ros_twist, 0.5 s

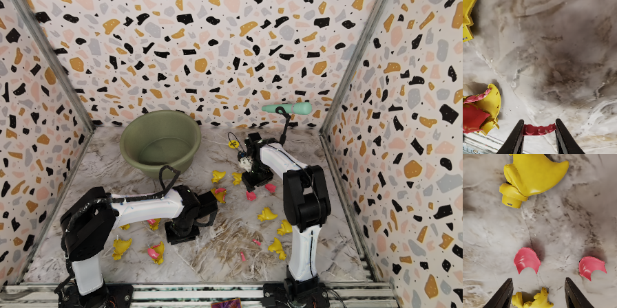R 366 -200 64, 5 2 -100, 52 -86 1, 53. L 163 72 38, -7 20 -98, 31 -93 -21, 31. Camera -161 -72 876, 65 -4 -76, -2 -100 3

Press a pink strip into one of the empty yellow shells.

right_twist: {linear: {x: 0.001, y: -0.002, z: 0.002}, angular: {x: 0.01, y: 0.00, z: -0.01}}
right_gripper: {position: 0.054}
left_twist: {linear: {x: 0.009, y: 0.262, z: 0.018}, angular: {x: 0.12, y: 0.22, z: -0.22}}
left_gripper: {position: 0.000}
